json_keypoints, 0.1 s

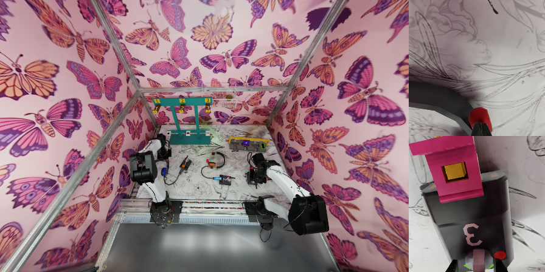R 162 -284 51, 2 0 -100, -31 -95 -1, 29. L 323 361 46, 2 1 -100, 21 -98 -1, 0. Camera -107 35 872, 63 3 -78, 2 -100 -2
{"right": {"points": [159.8, -284.4, 170.8, 169.6, -260.5, 51.0, 154.2, -307.2, 50.5]}, "left": {"points": [320.7, 359.2, 166.4, 325.0, 350.8, 46.4, 320.8, 370.3, 46.5]}}

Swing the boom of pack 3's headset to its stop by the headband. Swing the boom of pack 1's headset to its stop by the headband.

{"right": {"points": [159.7, -284.1, 170.4, 168.9, -260.9, 50.7, 154.1, -305.8, 50.2]}, "left": {"points": [318.5, 358.4, 165.6, 321.0, 348.9, 45.6, 316.8, 368.4, 45.6]}}
